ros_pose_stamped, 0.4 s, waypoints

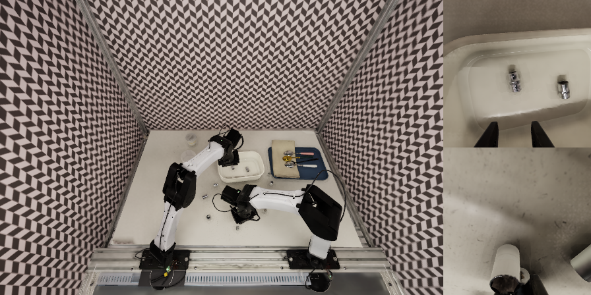R 162 -30 13, -1 0 -100, 39 -92 0, 15. L 421 21 88, 26 -17 -95, 3 -98 19, 29. Camera -111 55 882, 63 1 -78, 0 -100 -2
right_pose: {position: {x: 0.1622, y: -0.0297, z: 0.0131}, orientation: {x: 0.980, y: 0.198, z: -0.006, w: 0.001}}
right_gripper: {position: 0.0154}
left_pose: {position: {x: 0.4205, y: 0.0210, z: 0.0881}, orientation: {x: 0.987, y: 0.028, z: 0.127, w: 0.092}}
left_gripper: {position: 0.0286}

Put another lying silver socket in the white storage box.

right_pose: {position: {x: 0.1845, y: -0.0483, z: 0.0502}, orientation: {x: 0.981, y: 0.193, z: 0.001, w: 0.002}}
right_gripper: {position: 0.0000}
left_pose: {position: {x: 0.3124, y: 0.1186, z: 0.1017}, orientation: {x: 0.945, y: -0.306, z: 0.098, w: 0.055}}
left_gripper: {position: 0.0405}
